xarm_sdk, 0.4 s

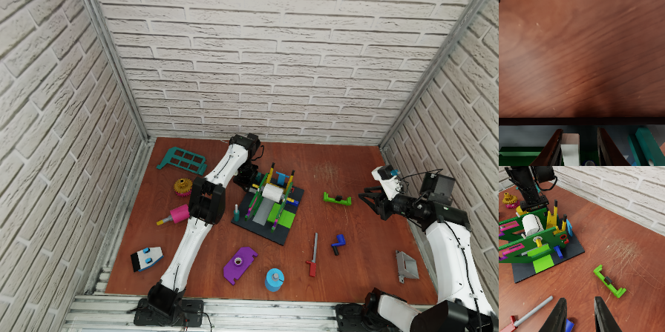R 304 -282 251, 64 54 -55, 64 -77 -1, 29. L 460 78 32, -6 -14 -99, 91 -41 0, 33. Camera -111 93 905, 61 -2 -79, 2 -100 4
right.set_servo_cartesian([304.5, -282.2, 250.8, -179.4, -56.9, 39.5])
right.set_gripper_position(261)
left.set_servo_cartesian([459.7, 78.3, 31.8, 180.0, 9.0, 65.7])
left.set_gripper_position(303)

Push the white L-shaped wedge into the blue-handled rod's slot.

right.set_servo_cartesian([304.4, -282.1, 250.9, -179.2, -56.9, 39.3])
right.set_gripper_position(265)
left.set_servo_cartesian([454.7, 88.6, 68.1, 179.1, 9.0, 66.1])
left.set_gripper_position(453)
